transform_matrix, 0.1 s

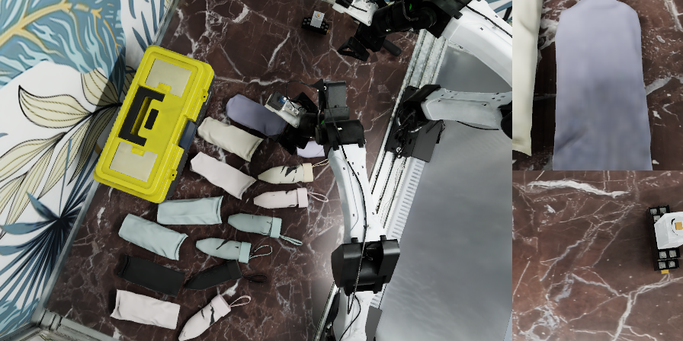R 248 -400 160, 53 -2 -85, -6 -100 -1, 93. L 330 -155 87, 66 -5 -75, -12 -99 -4, 93. Camera 312 72 909, 4 -11 -99, -94 -35 0
right matrix: 0.848 -0.061 0.526 0.248 -0.057 -0.998 -0.025 -0.400 0.527 -0.009 -0.850 0.160; gripper: 0.093
left matrix: 0.744 -0.117 0.658 0.330 -0.113 -0.992 -0.049 -0.155 0.659 -0.038 -0.751 0.087; gripper: 0.093

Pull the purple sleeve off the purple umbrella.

right matrix: 0.846 -0.063 0.530 0.249 -0.058 -0.998 -0.027 -0.400 0.531 -0.008 -0.848 0.161; gripper: 0.094
left matrix: 0.739 -0.116 0.664 0.332 -0.104 -0.993 -0.057 -0.156 0.666 -0.027 -0.746 0.092; gripper: 0.094
